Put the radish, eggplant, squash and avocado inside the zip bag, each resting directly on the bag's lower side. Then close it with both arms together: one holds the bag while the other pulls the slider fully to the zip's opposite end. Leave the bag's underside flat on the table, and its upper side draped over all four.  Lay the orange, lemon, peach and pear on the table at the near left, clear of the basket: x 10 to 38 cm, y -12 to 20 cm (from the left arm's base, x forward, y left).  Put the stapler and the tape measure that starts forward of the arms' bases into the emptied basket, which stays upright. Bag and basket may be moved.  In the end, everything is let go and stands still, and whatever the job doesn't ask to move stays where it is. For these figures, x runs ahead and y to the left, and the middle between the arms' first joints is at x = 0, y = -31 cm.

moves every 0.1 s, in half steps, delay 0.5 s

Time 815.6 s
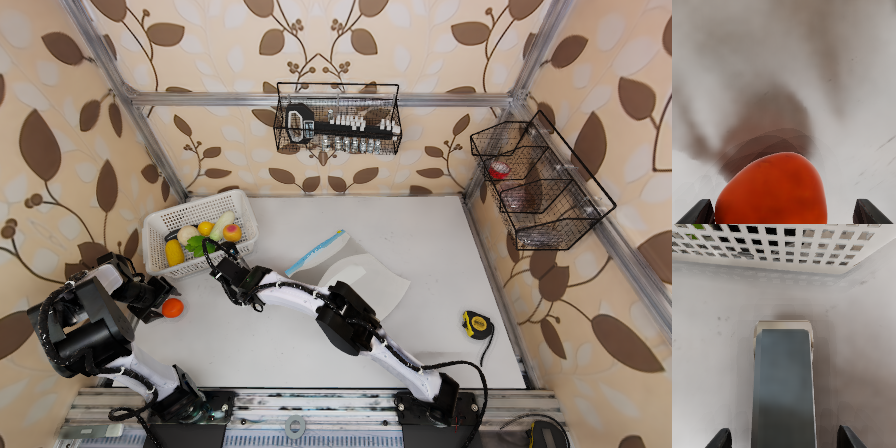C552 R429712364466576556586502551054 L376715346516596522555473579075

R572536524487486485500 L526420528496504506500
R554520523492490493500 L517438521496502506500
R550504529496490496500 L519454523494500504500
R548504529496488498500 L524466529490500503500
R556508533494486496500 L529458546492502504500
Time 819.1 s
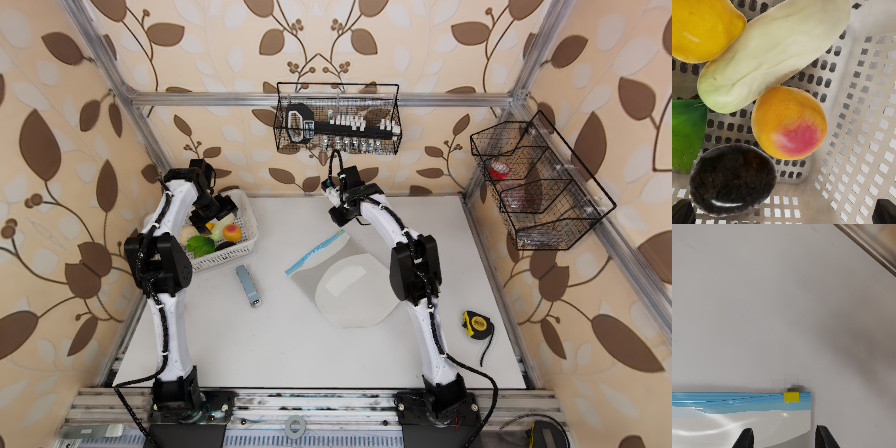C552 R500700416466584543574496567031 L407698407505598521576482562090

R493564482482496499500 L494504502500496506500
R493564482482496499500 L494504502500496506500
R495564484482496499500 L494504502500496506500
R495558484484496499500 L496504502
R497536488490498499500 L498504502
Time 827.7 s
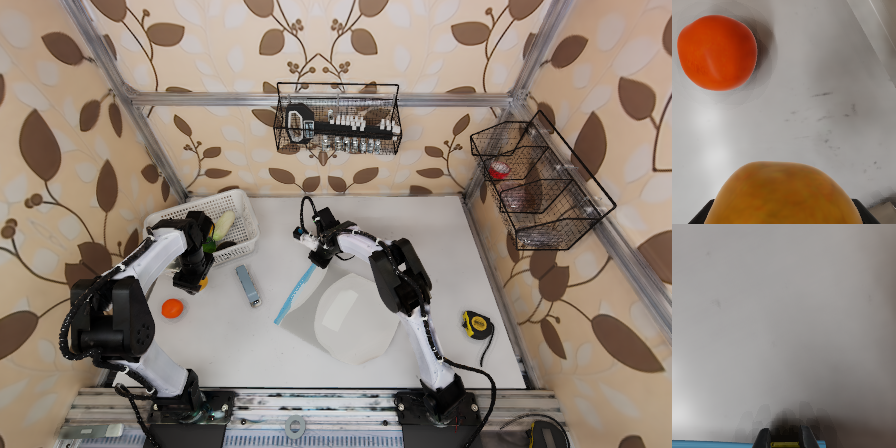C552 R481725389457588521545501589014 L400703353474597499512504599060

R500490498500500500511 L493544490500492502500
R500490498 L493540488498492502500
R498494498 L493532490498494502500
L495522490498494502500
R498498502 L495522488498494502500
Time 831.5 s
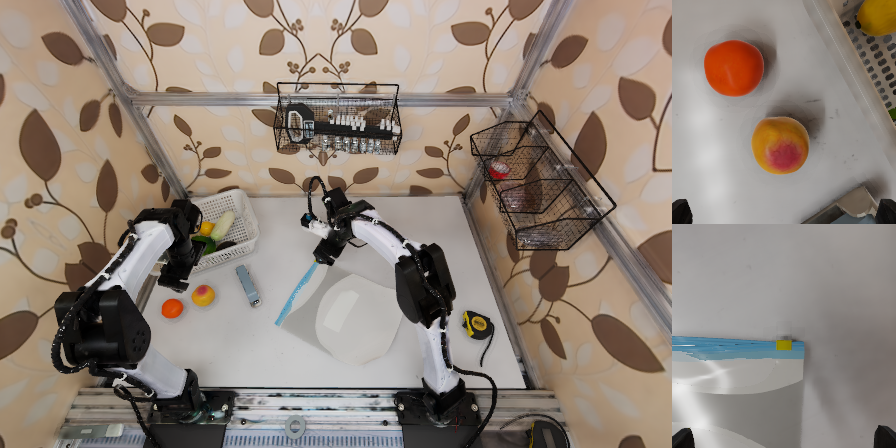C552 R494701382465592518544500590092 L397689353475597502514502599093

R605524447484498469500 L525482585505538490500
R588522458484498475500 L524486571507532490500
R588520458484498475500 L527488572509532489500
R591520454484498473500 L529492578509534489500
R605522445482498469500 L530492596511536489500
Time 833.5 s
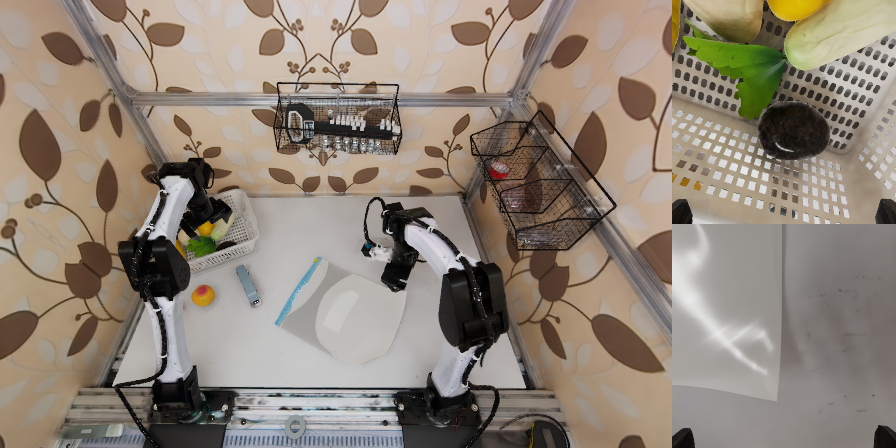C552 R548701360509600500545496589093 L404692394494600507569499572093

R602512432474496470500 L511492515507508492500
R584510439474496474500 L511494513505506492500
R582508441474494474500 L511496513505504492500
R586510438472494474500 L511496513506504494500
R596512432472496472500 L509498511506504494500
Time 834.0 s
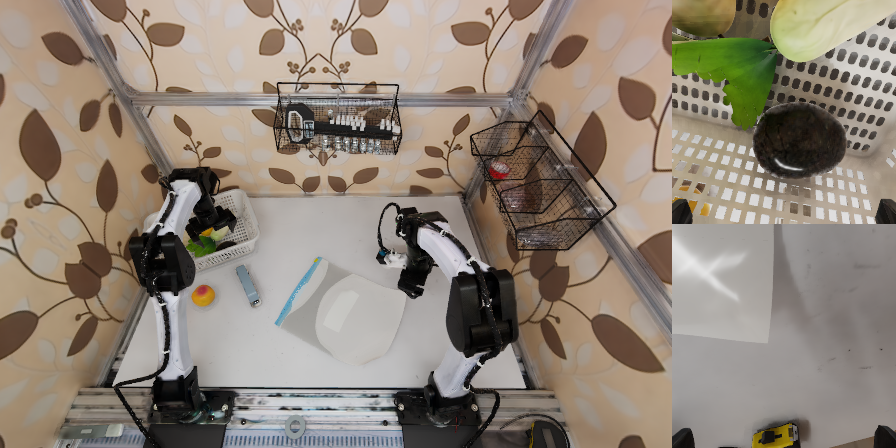C552 R561702354519598495545496589093 L405701394497600498577503563093

R580510441474496476500 L507500510504502496500
R569508448477494477500 L504500508
R561508454477494479500 L502500506
R559508452477494481500
R553508455479496483500
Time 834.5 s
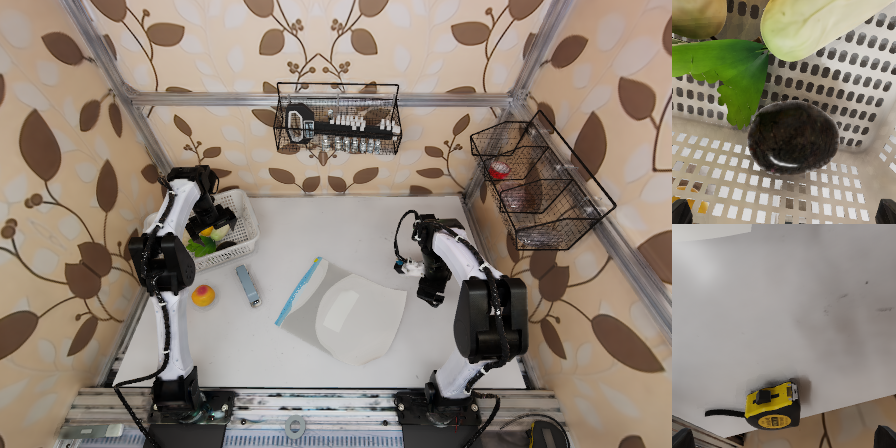C552 R577702347532594489546495589093 L406700394500600499579501562093

R546508459479496485500
R540508461479496487500
R536510464479496487500
R534512462479496487500
R532510462481496487500
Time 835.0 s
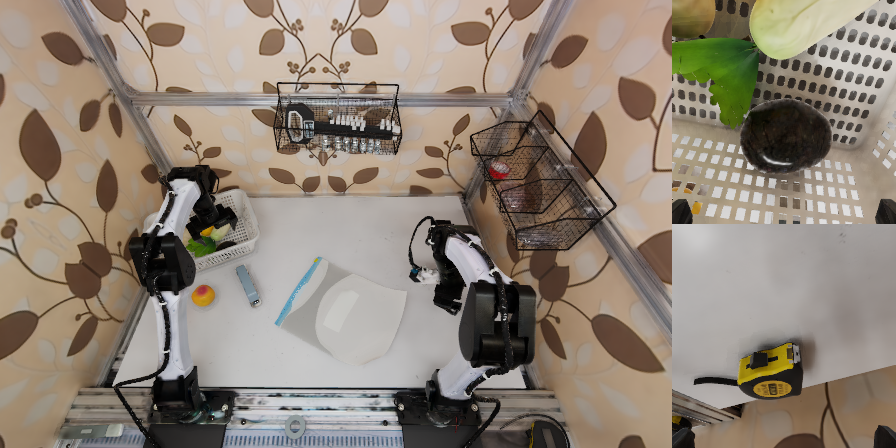C552 R587701343540591485545495589093 L407700395501600500579499561093

R532508462481496489500
R528508464481498491500
R522510467481498491500
R516512469482498493500
R514512469482496493500
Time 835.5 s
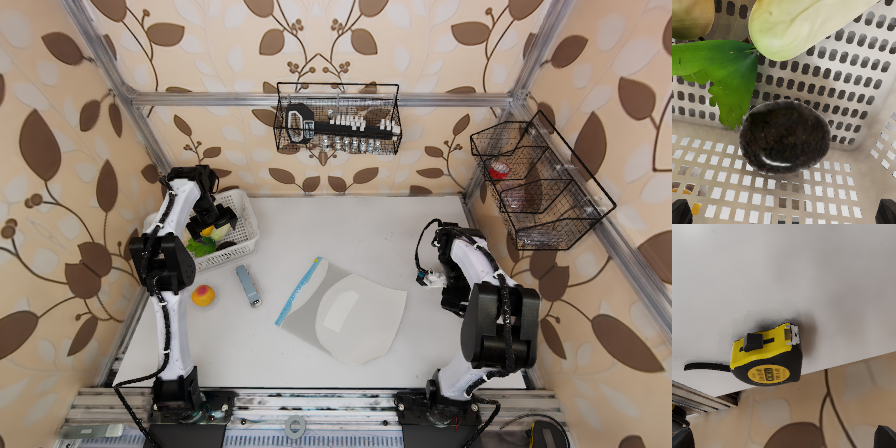C552 R591701341543589484544495590093 L407700395501600500579499561093

R512512469482498493500
R512512469482498493500
R510508473484498495500
R509506479486498497500
R505504484488500499500
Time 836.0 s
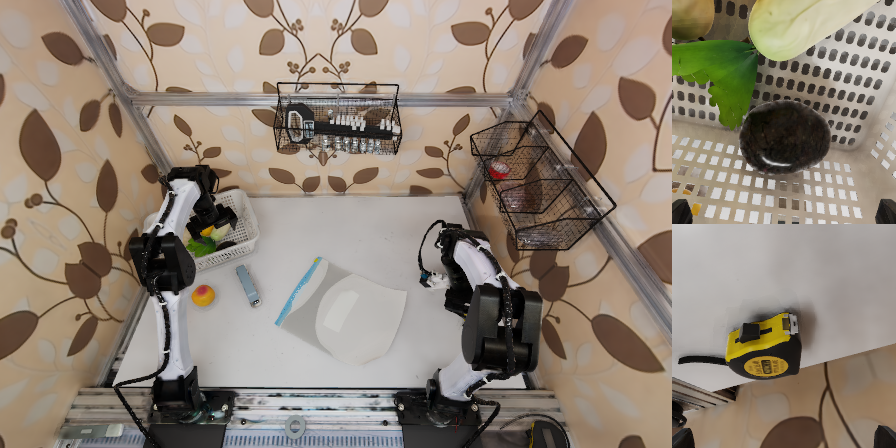C552 R593701341545588484544494590093 L407700395501600500579499561093

R501506490492500500500
R500506494494500500500
R498504496
hold
hold
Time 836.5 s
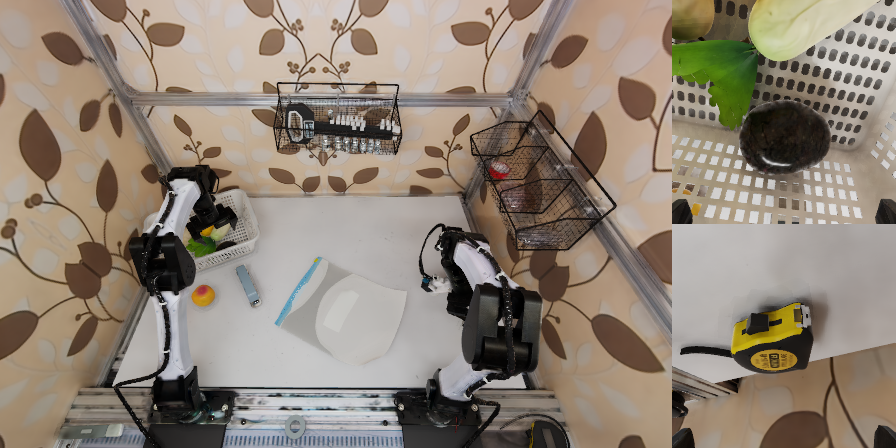C552 R594702338548586480543497590093 L407700395501600500579499561093

hold
hold
R510528493 L500526500500506500500
R519556487 L500554500500512500500
R521554491 L500554496498512500500
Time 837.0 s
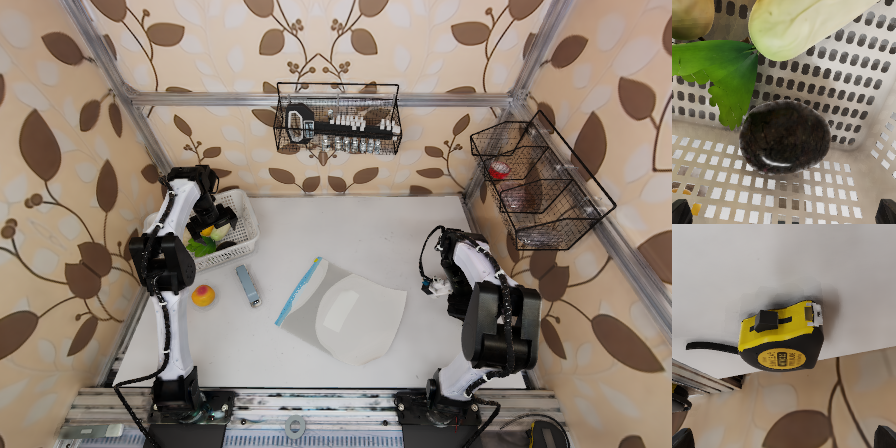C552 R595702336548585477543500590093 L406700395501600500579499561093

R524554504508500500500 L500546500504514502500
R527548516512498497500 L499532510510512501500
R527550512512498497500 L498532506508512501500
R525544512510498497500 L499518508510510499500
R523536517512496497500 L501510510510508501500
R523528519510496497500 L500508506508506500500
R521524515508498498500 L500502504506504500500
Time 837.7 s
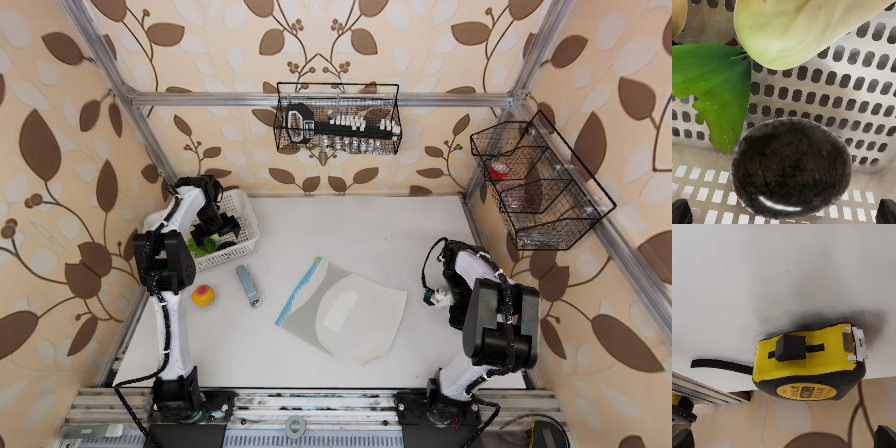C552 R597711331546584473544504590093 L406711394501600496581501558093

R517518517508498498500 L500500500506504500500
R515514515508498498500 L502502498
R515514513508498498500 L502506494
R515516511508498498500 L502502498
R513514511506498498500 L502500498
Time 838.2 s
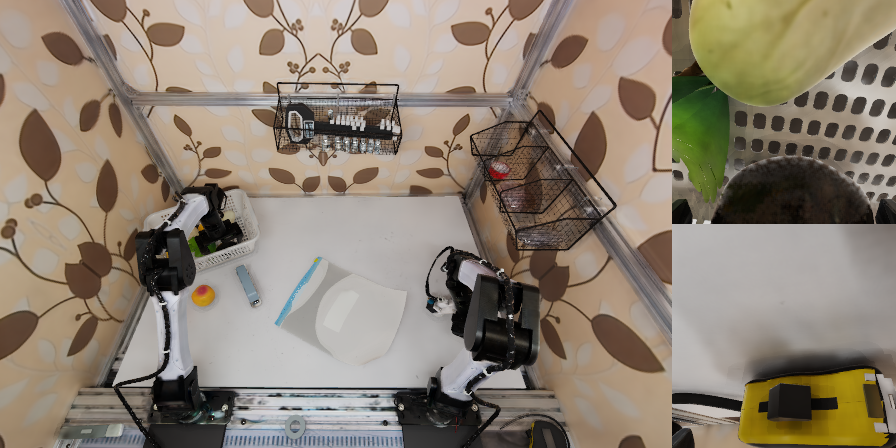C552 R601719330546585474544504590093 L406719395501600498583501555093

R513510513506498498500 L502500496
R511506513506498498500 L500496494
R509502513506498498500 L500494494
R507502512506498498500 L502490494
R507500512506500498500 L502490494
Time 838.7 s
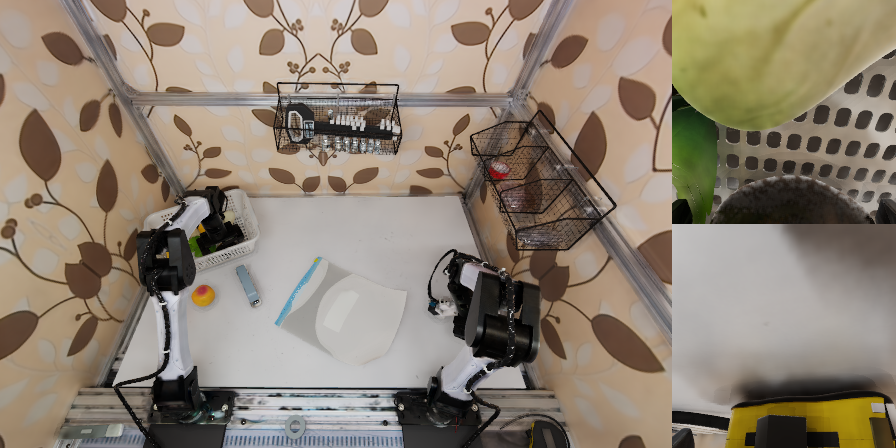C552 R602723329546585475544503590093 L406722395501600499584500555093

R507500512506500498495 L502490494500502500495
R505500510506500498495 L502490494500502500495
R504498508504500498492 L502490494500502500492
R502498504502500500492 L500490494500502500492
R500498502502500500492 L500488496502502500492
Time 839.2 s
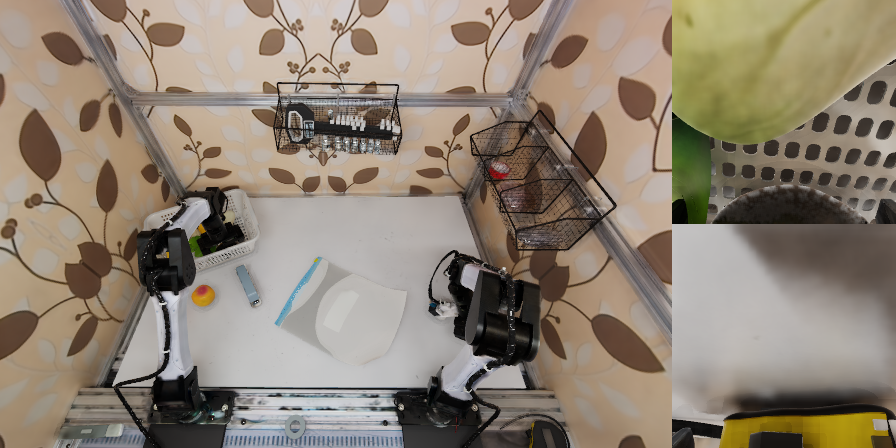C552 R603724330546585476543502590093 L406723396501600500584499555093

R500498500500500500492 L500486500502500500492
R500498502500500500492 L500488502502500500492
R500498500500500500492 L500494502502500500492
R500498500500500500492 L500496504502500500492
R500498500500500500492 L500496504502500500492
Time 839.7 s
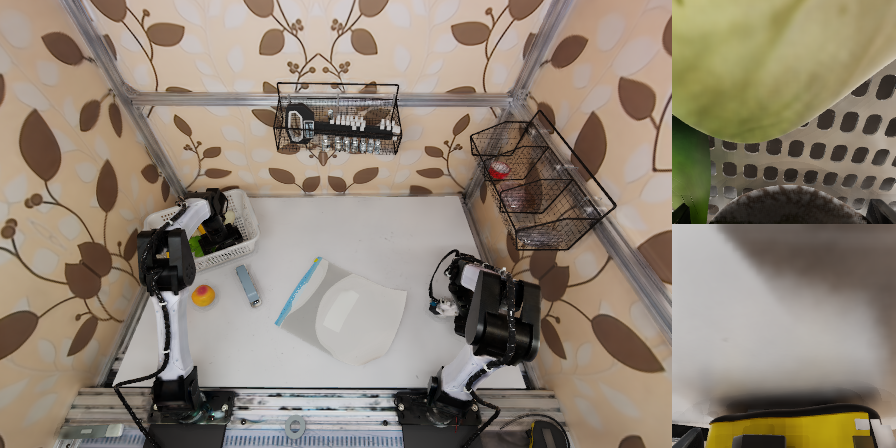C552 R604724331547585477543500590081 L406723395501600499584500554082

R500500500500500500492 L500498502500500500492
R500500500500500500495 L500498502500500500506
R500498500500500500495
R500498500500500500506 L500498504
L500498504
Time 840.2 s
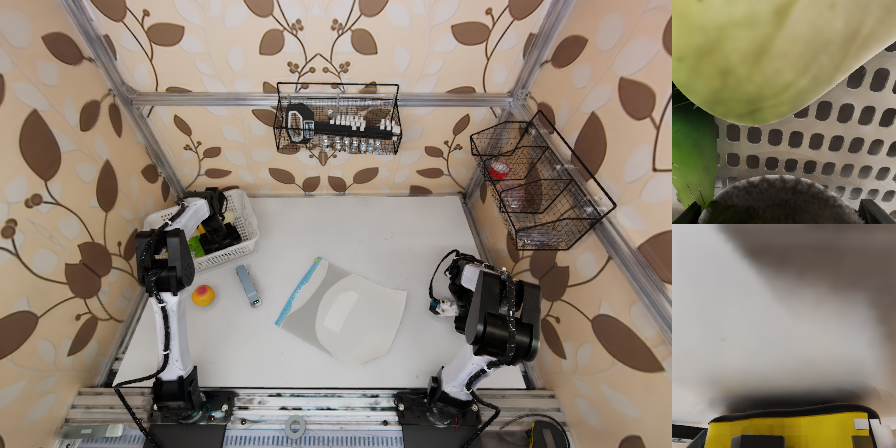C552 R604724331547585477543500590070 L406722395501600500584500554074

L500498504
hold
hold
L500504498
L500504498
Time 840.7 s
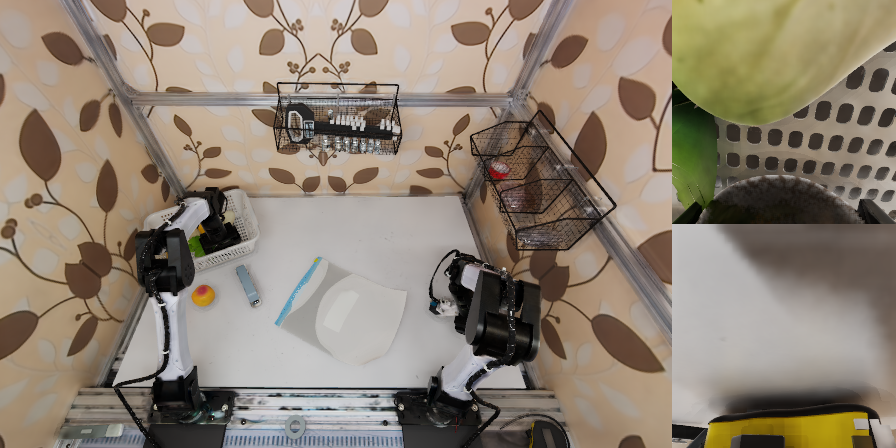C552 R604724331547585477543500590069 L406722395501600500584499554073

L500504498
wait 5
R490476507
R483454513
R462426532502496500500
R443408548504494500500
R429428551504486502500
R423458543500482502500
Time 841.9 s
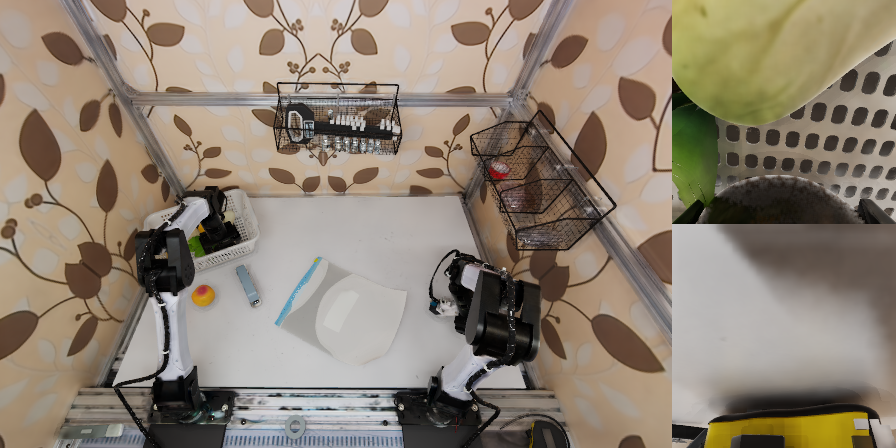C552 R604724331547585477543501590069 L406721395501600500584499554073

R422482535496480504500
R443492524496486504500
R444498536498486504500
R440502540498482502500
R429504551498476502500
